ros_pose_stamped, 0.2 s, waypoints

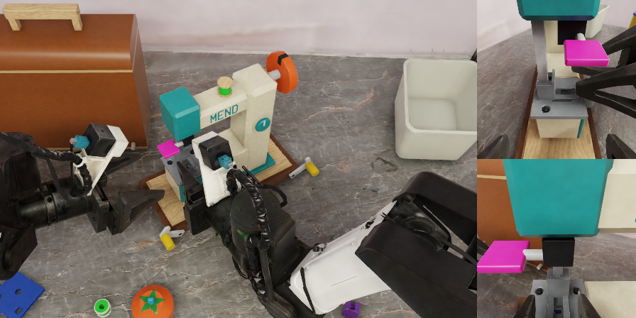R 363 38 128, 85 52 -8, 52 -86 -1, 33. L 354 113 114, 51 -82 -26, -85 -52 0, 75. Camera -29 0 681, 59 -4 -81, -2 -100 4
right_pose: {position: {x: 0.3632, y: 0.0384, z: 0.1285}, orientation: {x: -0.710, y: -0.195, z: -0.651, w: 0.184}}
right_gripper: {position: 0.0333}
left_pose: {position: {x: 0.3535, y: 0.1131, z: 0.1136}, orientation: {x: 0.693, y: -0.389, z: 0.531, w: 0.294}}
left_gripper: {position: 0.0749}

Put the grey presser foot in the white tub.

right_pose: {position: {x: 0.3768, y: 0.0458, z: 0.1208}, orientation: {x: -0.715, y: -0.200, z: -0.645, w: 0.180}}
right_gripper: {position: 0.0340}
left_pose: {position: {x: 0.3535, y: 0.1133, z: 0.1133}, orientation: {x: 0.694, y: -0.388, z: 0.530, w: 0.294}}
left_gripper: {position: 0.0762}
